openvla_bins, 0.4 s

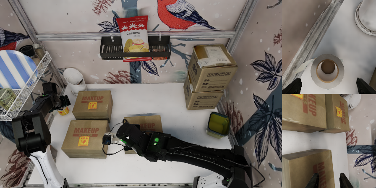R -73 164 720, -44 -12 89, 6 -99 -11, 30. L -514 69 1020, -26 16 95, 88 -36 30, 80. Camera 909, -1 -65 -76

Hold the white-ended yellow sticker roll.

127 128 128 129 129 128 83 128 129 128 128 128 128 229
